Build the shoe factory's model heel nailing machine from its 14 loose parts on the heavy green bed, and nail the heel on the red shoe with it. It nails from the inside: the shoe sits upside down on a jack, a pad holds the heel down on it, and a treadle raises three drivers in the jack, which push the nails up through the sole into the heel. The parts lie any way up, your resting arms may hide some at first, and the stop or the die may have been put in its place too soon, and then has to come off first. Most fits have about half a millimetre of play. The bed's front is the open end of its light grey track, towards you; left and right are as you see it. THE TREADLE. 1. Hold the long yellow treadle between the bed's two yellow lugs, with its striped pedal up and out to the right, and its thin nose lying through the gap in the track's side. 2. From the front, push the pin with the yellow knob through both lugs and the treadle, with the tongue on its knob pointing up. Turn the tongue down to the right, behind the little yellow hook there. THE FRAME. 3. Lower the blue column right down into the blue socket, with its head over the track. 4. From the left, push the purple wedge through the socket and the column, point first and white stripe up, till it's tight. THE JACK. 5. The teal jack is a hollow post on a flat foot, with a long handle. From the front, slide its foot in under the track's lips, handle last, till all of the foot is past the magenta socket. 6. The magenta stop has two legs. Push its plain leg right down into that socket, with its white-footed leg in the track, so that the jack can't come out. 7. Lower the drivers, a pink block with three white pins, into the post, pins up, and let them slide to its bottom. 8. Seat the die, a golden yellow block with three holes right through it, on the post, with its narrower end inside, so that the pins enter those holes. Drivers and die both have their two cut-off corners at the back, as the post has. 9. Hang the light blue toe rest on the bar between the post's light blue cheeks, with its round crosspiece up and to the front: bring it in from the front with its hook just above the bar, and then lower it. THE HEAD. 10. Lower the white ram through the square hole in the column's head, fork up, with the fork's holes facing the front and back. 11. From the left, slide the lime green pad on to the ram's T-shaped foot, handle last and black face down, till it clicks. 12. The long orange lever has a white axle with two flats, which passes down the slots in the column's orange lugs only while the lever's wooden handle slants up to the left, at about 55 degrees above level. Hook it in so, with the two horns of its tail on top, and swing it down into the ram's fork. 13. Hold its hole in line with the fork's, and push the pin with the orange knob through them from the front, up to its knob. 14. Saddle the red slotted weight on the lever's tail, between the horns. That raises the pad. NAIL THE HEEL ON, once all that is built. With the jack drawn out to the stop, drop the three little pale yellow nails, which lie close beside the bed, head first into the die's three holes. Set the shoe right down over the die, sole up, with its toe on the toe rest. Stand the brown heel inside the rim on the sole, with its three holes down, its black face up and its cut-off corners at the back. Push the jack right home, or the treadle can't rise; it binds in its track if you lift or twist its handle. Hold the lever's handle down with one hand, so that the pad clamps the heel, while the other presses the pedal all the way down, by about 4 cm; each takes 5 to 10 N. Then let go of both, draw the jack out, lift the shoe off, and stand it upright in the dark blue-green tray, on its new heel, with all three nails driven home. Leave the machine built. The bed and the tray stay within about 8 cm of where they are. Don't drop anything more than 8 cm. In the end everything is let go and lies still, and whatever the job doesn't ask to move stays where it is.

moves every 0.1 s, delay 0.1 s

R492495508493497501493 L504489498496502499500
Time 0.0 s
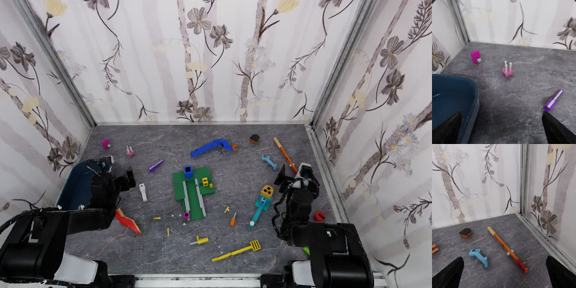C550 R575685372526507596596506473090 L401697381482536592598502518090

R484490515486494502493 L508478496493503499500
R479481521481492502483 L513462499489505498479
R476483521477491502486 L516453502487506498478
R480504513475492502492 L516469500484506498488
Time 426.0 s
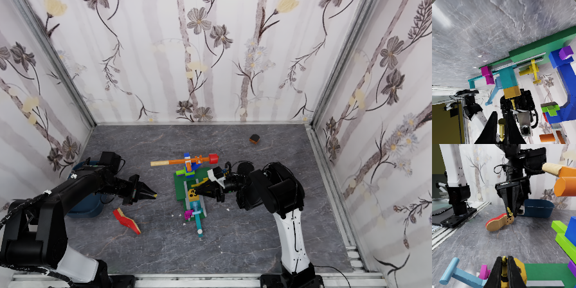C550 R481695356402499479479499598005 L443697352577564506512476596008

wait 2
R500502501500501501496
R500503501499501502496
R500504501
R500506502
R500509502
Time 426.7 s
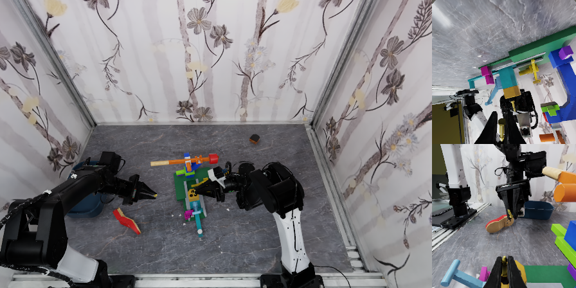C550 R481694356402498479479497598005 L444697352577564506512476596008

R500509502
R499510502
R499511502
R499512502
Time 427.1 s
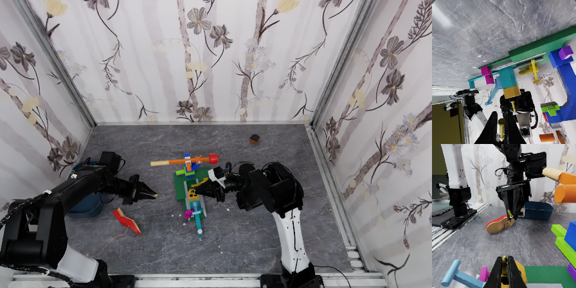C550 R481694356402497479479497598005 L444697352577564506512476596008

R499511503
R500511503
R499511503
R499512503
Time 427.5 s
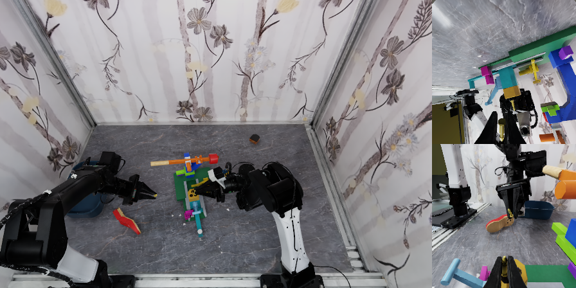C550 R481695356402498479479498598005 L444697352577564506512476596008

R499513502
R499511503
R499510503
R499509503
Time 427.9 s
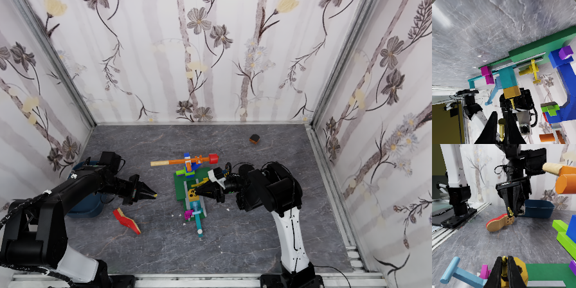C550 R481696356402498479479499598005 L444697352577564506512476596008

R500509503
R500509503
R499507503
R499503502
R499504503
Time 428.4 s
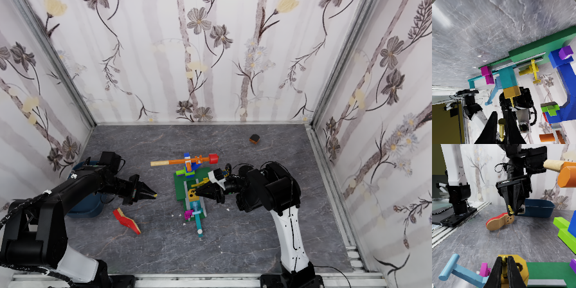C550 R481697356402498479479498598005 L444697352577564506512476596008

R500502502
hold
R499498501
R499498500
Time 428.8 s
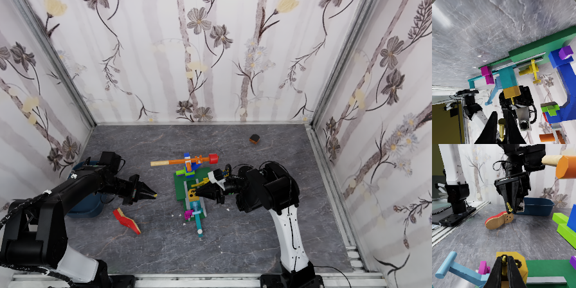C550 R481698357402498479479499598005 L444697352577564506512476596008

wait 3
R500499500500500500516
R500499500500500500515
R500499500500500500512
hold
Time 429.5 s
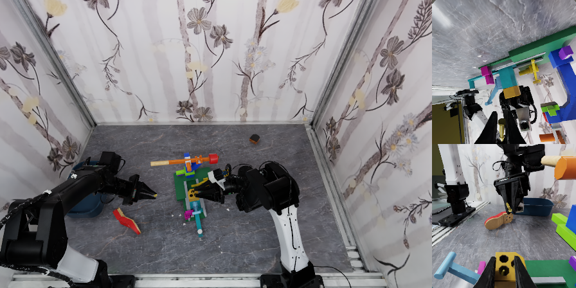C550 R481698357402498480480499598018 L444697352577564506512476596008

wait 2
R510493502
R519487505
R532478499
R540471491499500500500
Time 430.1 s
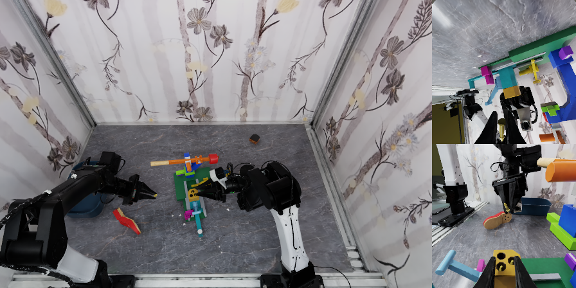C550 R484697359402498481481499598018 L444697352577564506512476596008

R538467469498500500500
R532466454497500500500
R520473447497501500500
R512480450497503501500
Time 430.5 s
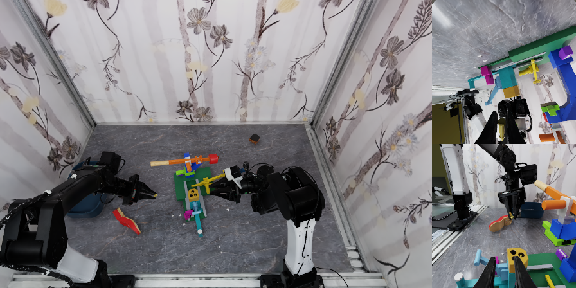C550 R496685351401498486486499599018 L444697352577564506512476596008

R507487455496505501500
R498497459497512498500
R491504461499517495500
R491509476500515495500
